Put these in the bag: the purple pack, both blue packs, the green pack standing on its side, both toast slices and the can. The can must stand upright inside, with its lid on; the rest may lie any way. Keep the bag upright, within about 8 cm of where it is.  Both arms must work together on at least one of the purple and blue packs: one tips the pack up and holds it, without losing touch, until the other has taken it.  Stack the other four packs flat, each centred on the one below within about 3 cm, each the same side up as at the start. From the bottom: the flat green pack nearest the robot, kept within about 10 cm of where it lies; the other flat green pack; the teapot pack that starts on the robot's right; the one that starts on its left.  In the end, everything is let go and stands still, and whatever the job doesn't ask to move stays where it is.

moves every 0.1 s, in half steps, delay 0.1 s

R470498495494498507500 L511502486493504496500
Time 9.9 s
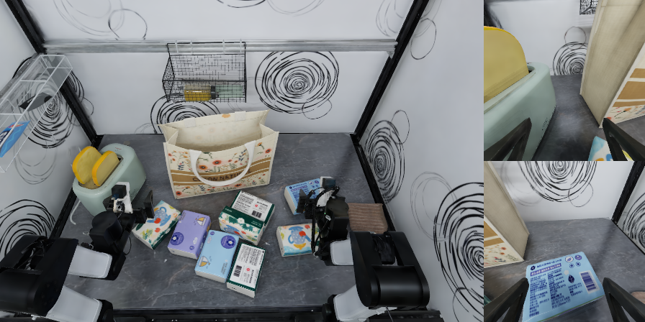C550 R564691382497529596600505502093 L419684375505512599600501495094

R441494490491498512500 L521504472484508490500
R419490487488498518500 L530506460477512486500
R442488492490502516500 L527512465478512487500
R452488495488506518500 L529532464470514487495
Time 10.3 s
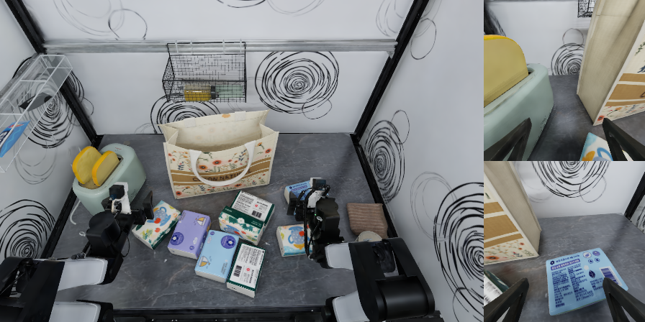C550 R553691380490533594599510507093 L420680372508513599600498492094

R446490493485508519500 L531548458462516487495
R426484491485504521500 L536540451462518485500
R446484493488506516500 L530530460470514487500
R450486492486508515500 L531534458466514486500
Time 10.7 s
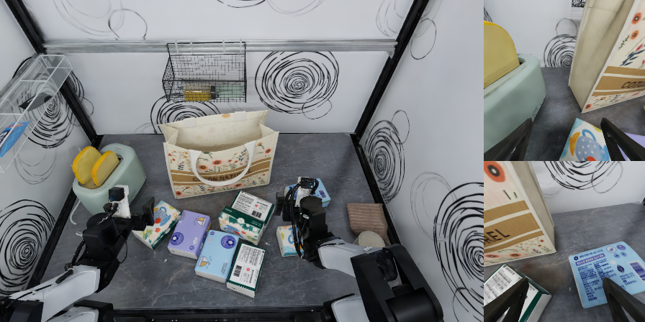C550 R540690377484539591598519509093 L424681366516524596599490486090

R446486487486508517500 L531532456464516485500
R428480485485506519500 L534518451465516483500
R448480492490508516500 L529506464473514485500
R451480490488510516500 L532508460471514485495
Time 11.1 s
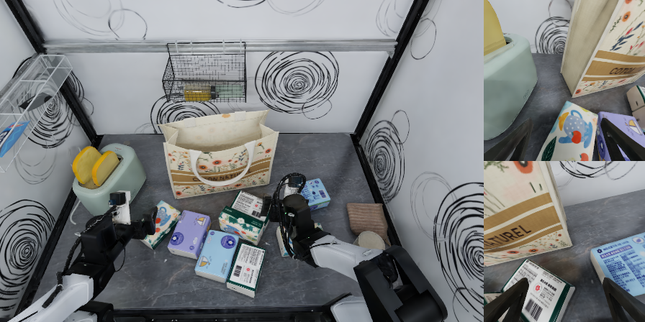C550 R530689375481544588596526508093 L427684360522535591597483483090

R446482487486510517500 L531512454469514484495
R426476482483506519500 L536506445467516484500
R447480490488508516500 L529498457475512486500
R449488488486510515500 L529500455473512485500
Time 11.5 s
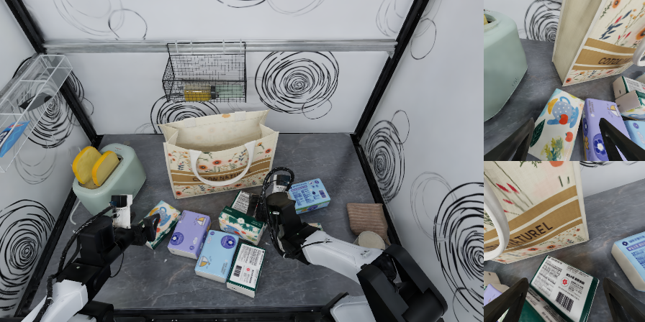C550 R519686372476548585594534507093 L431684354530544585595475480086

R446498485482510514500 L530502450471514485500
R427492481480506516500 L535496440469516484500
R445486489487506513500 L528492453477512486500
R447486488487508513500 L528492451475512486500
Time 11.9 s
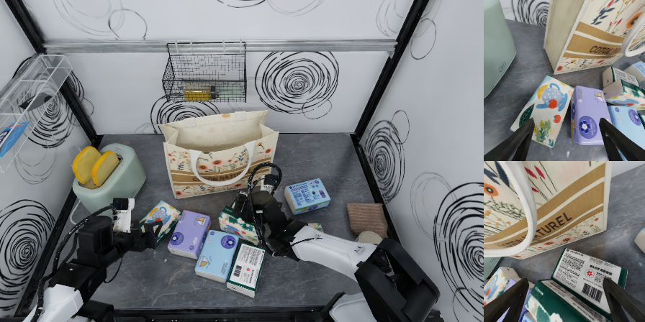C550 R508685369472553580591542505093 L434684348537552577592467478086

R444492485485510513500 L527496449471512485500
R425488480482508514500 L532494442467514484500
R444488487485508511500 L528490453475512486500
R447490488485508511500 L527494457475512486500
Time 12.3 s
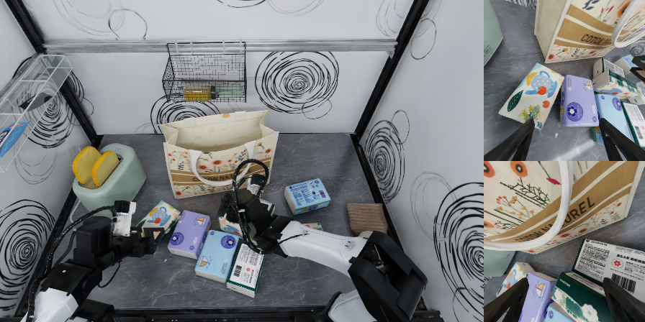C550 R496683366467556576587548502093 L438684341544558569589459478086

R444494485483508512500 L528498459473512485500
R425492480480506514500 L532496458471514483500
R442492484485506511500 L528494468477512486500
R442494486483506512500 L520494476484508490500
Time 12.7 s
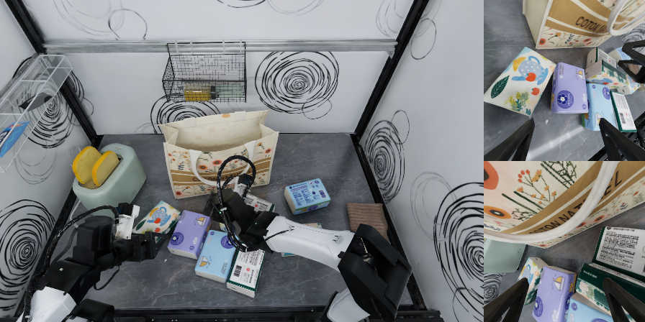C550 R486682363464560571584554497093 L441684336550563559585451480086

R440500486481506512500 L514490485492506492500
R428500485478504513500 L511488490495504495500
R434502482480502514500 L510486494499502496500
R447508488479502511500 L507484496
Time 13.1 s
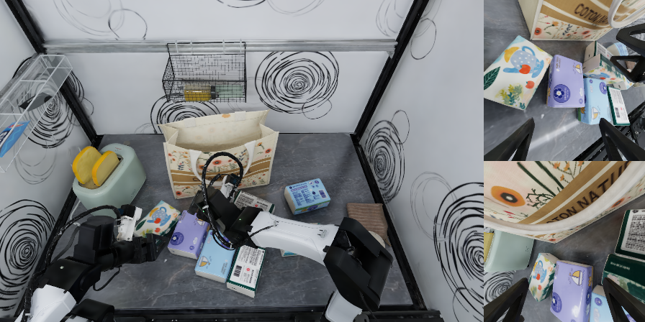C550 R474681361460564566580560491093 L442685334553565555583448481086

R458514494479502509500 L505486497
R464516498482500508500 L502490499
R468516497484500507500 L500494500
R474512496486500505500 L500498500
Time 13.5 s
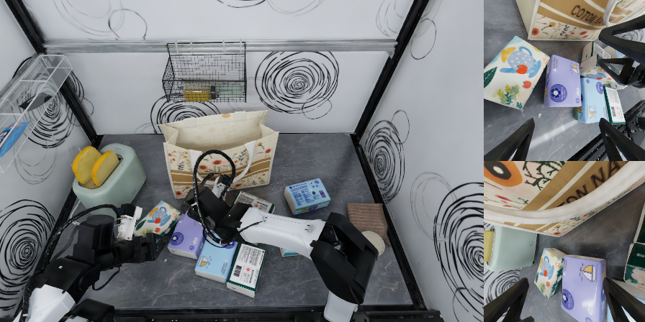C550 R469684361458567561577562486093 L443684334554564554583447481086

R475506500488500505500
R475504500488500505500
R475506500491500504500
R477508501491500504500
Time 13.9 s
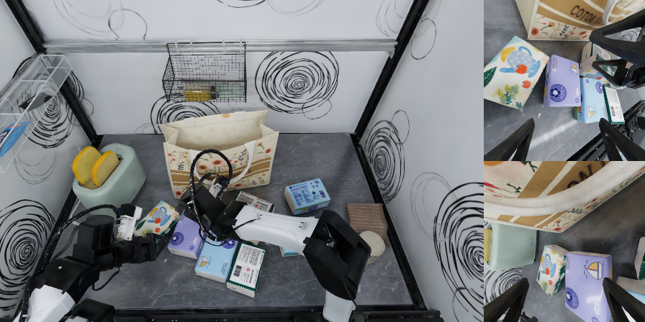C550 R466685361456569558576563482093 L443684334554564554583447480086

R485506501491500502500
R490502500
R491498502
R493498503
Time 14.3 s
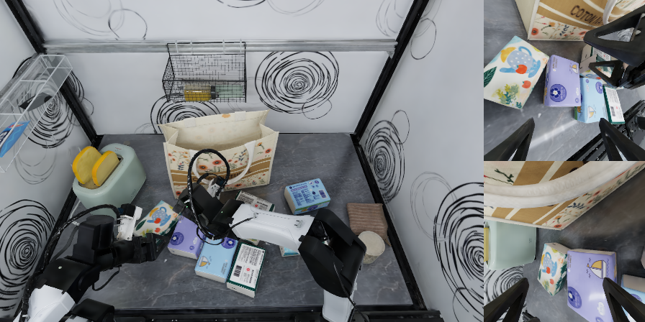C550 R464686360455570555575563481093 L443684334554564554583447480086

R495498503
hold
hold
hold
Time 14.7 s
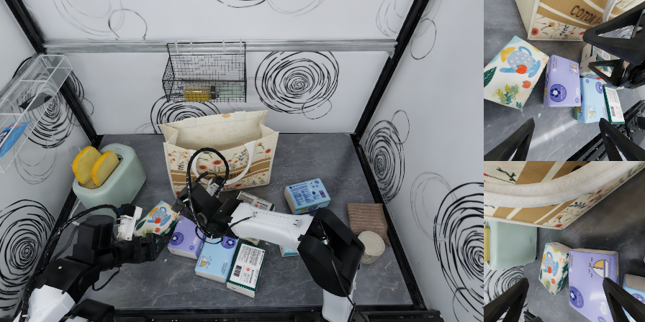C550 R463686361455571555575563480093 L443684334554564554583447480086

hold
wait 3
R486518489502498500500
R475536476502496500500
R476544478
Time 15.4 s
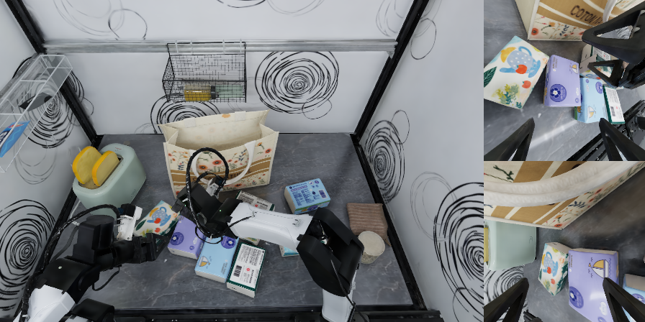C550 R463687360455571554575563480093 L443684334554564554583447480086

R488548483
R501544496
R505540503
R511548498
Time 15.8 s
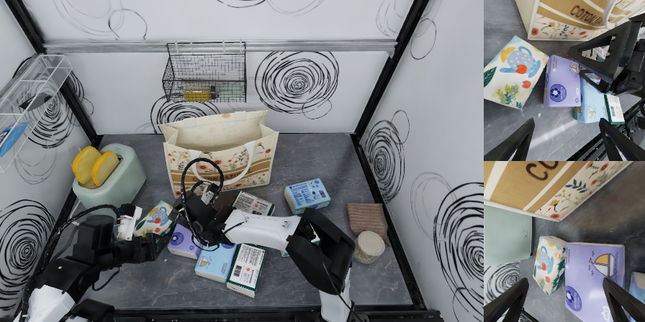C550 R460694358454571553575563481093 L443684334554564554583447480086

R516558493
R518558492
R519554490
R499546496
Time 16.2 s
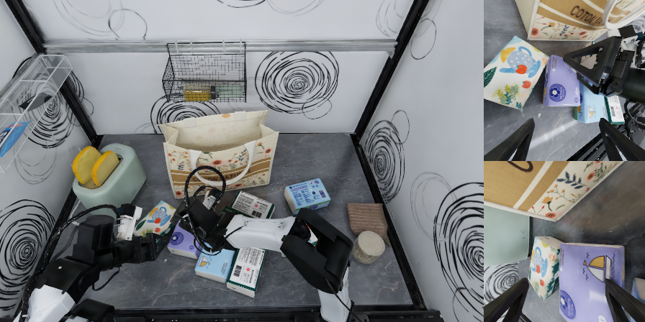C550 R460697358452568555573566483093 L443684334554564554583447480086

R480542499496500491500
R463544501495500488500
R457548498493500488500
R485562484491500486500
